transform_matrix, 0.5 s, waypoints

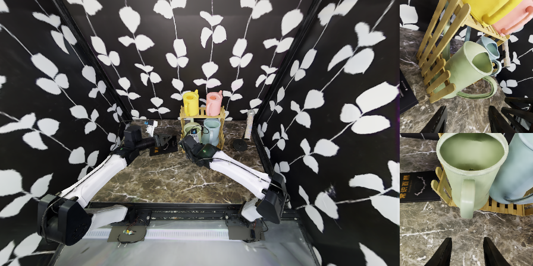R 311 -32 223, 69 13 -71, 15 -99 -3, 40. L 365 125 251, 60 -72 -35, -42 -65 63, 50. Camera -55 -58 799, 64 -1 -77, 0 -100 1
right matrix: 0.704 0.153 0.693 0.311 0.087 -0.988 0.130 -0.032 0.705 -0.032 -0.709 0.223; gripper: 0.040
left matrix: 0.687 -0.418 0.595 0.365 0.229 -0.653 -0.722 0.125 0.690 0.632 -0.353 0.251; gripper: 0.050

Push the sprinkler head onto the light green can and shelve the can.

right matrix: 0.710 0.152 0.688 0.310 0.100 -0.988 0.115 -0.033 0.697 -0.013 -0.717 0.218; gripper: 0.042
left matrix: 0.687 -0.417 0.595 0.365 0.229 -0.653 -0.722 0.125 0.690 0.632 -0.353 0.251
